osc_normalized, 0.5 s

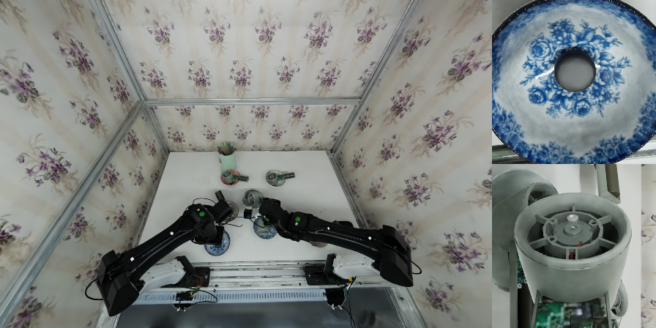R 252 -36 181, 78 24 -58, 61 -5 79, 36. L 115 185 130, 3 -1 -100, -11 -99 1, 48. Camera -122 58 896, 65 -2 -76, -2 -100 1

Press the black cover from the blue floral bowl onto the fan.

[0.025, -0.011, -0.032, 0.379, 0.144, 0.013, 1.00, 0.035, -0.026, -0.137, 0.000, -0.008, 0.007, -0.05]
